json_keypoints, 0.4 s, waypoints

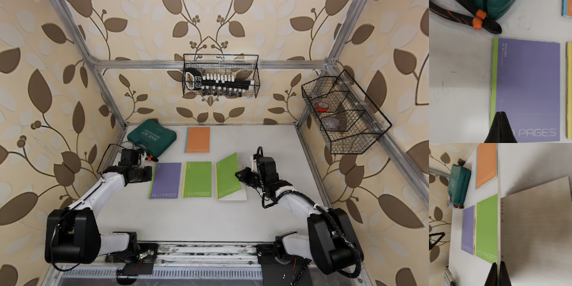R 304 -138 114, 54 62 -57, 0 -67 -74, 2. L 311 290 97, 48 -7 -87, 6 -99 11, 0. Camera -142 -38 884, 64 1 -77, 1 -100 -1
{"right": {"points": [239.3, -212.6, 181.9, 304.0, -130.2, 122.2, 303.9, -145.2, 105.6]}, "left": {"points": [252.9, 298.1, 201.6, 311.2, 280.0, 97.8, 310.0, 299.8, 95.6]}}

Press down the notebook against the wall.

{"right": {"points": [226.4, -206.4, 169.6, 292.3, -124.4, 111.1, 292.6, -137.6, 96.2]}, "left": {"points": [235.9, 346.2, 228.8, 320.2, 332.7, 143.8, 319.8, 352.7, 142.7]}}
